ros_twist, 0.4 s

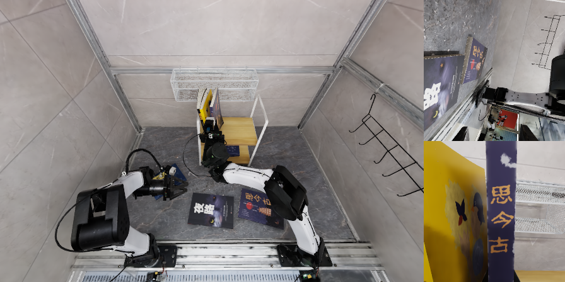R 459 51 327, 96 -12 25, -15 -98 9, 12. L 235 182 148, 12 -97 -22, 18 -20 96, 44. Camera -50 65 801, 65 0 -76, 0 -100 0

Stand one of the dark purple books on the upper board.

right_twist: {linear: {x: 0.001, y: -0.004, z: 0.004}, angular: {x: 0.02, y: -0.01, z: -0.01}}
right_gripper: {position: 0.010}
left_twist: {linear: {x: 0.000, y: 0.000, z: 0.000}, angular: {x: 0.00, y: 0.00, z: 0.00}}
left_gripper: {position: 0.044}
